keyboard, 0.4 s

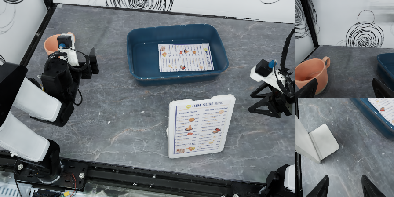R 305 581 346, -66 74 14, 39 17 90, 56. L -223 564 527, 2 10 100, 100 1 -2, 90. Camera 708, 0 85 53, 100 0 0

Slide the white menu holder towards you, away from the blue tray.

R> a11 r7 s18 k3 q7 j1 x3
